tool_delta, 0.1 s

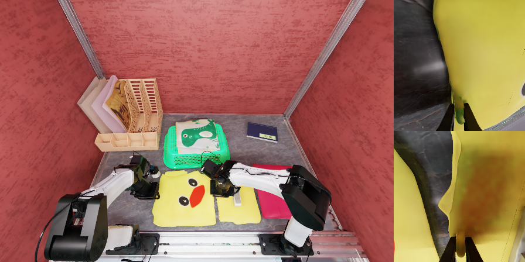R 118 775 248, 1 100 0, 100 -1 -6, 9. L -180 771 233, 35 93 -7, 93 -36 -10, 9. Camera 797, 1 77 63, 100 -1 0

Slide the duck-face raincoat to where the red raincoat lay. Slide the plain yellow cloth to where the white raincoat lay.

R499472481502500501491 L497469466508501500491
